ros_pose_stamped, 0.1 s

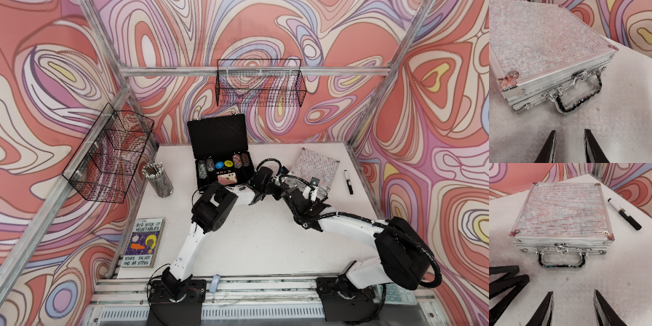R 326 -214 114, 75 -40 -53, -47 -88 1, 41. L 411 -151 46, 26 -87 -43, -89 -38 23, 28. Camera -125 62 892, 64 -1 -77, -2 -100 0
right_pose: {position: {x: 0.3259, y: -0.2142, z: 0.1142}, orientation: {x: 0.849, y: -0.208, z: 0.470, w: 0.122}}
right_gripper: {position: 0.0407}
left_pose: {position: {x: 0.4107, y: -0.1514, z: 0.0459}, orientation: {x: 0.737, y: -0.412, z: 0.386, w: 0.372}}
left_gripper: {position: 0.0279}

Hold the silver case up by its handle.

right_pose: {position: {x: 0.3219, y: -0.2181, z: 0.1160}, orientation: {x: 0.843, y: -0.214, z: 0.477, w: 0.128}}
right_gripper: {position: 0.0408}
left_pose: {position: {x: 0.4017, y: -0.1540, z: 0.0418}, orientation: {x: 0.740, y: -0.416, z: 0.370, w: 0.376}}
left_gripper: {position: 0.0276}
